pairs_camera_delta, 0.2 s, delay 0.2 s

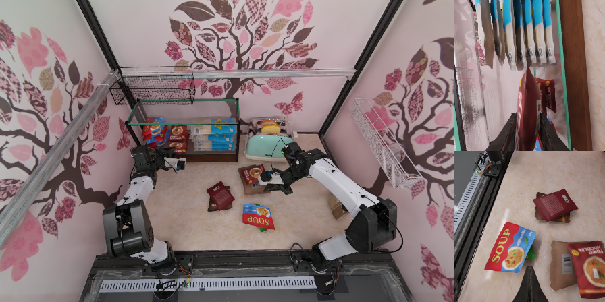R 166 164 759, -64 58 50, -21 -76 62, 0. L -258 2 880, 39 -45 80, -9 85 52, 26. Camera 883, -1 -64 -77

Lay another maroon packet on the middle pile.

R: position x=+0 y=+0 z=+0 | L: position x=-11 y=-44 z=+18 rotation rx=+1.6 ry=+2.9 rz=+2.0 grip=-3
